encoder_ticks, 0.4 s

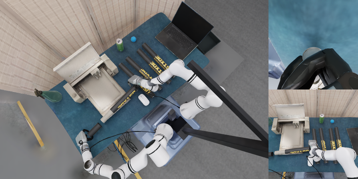R joints 97 -95 16 -78 49 48 -59, 386 36 70, -39 55 -74, 91 8 -41, 64, tips -28 87 126, -37 141 139, -36 83 85, -46 84 66, -63 80 59. L joints -2 -84 -78 -39 41 -40 69, 325 547 62, -12 -52 -85, 97 11 -21, 47, tips 7 91 121, 21 130 144, 23 80 81, 36 84 68, 53 80 60. Camera 188 199 1258, 15 -13 -98, -65 -76 0
3150,969,2228,1165,2607,2597,1378,64,-28,87,126,-37,141,139,-36,83,85,-46,84,66,-63,80,59,2021,1095,1164,1610,2511,1598,2830,47,7,91,121,21,130,144,23,80,81,36,84,68,53,80,60

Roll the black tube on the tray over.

3128,900,2187,1028,2322,2829,1619,71,-28,87,125,-37,141,139,-36,83,85,-46,84,66,-63,80,59,2021,1095,1164,1610,2511,1598,2830,24,7,91,121,21,130,144,23,80,81,36,84,68,53,80,60
